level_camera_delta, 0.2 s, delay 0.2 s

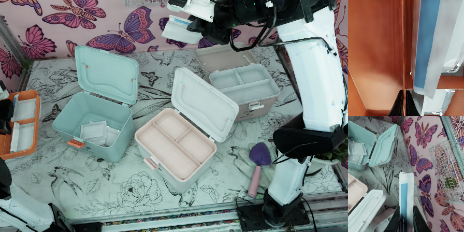R 43 343 478, -58 62 53, 18 -54 83, 14. L -462 586 342, 0 100 -1, 97 0 24, 2. Camera 782, 0 83 56, 100 0 0

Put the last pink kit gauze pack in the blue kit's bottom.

R437514502494510509486 L500500500500500500498
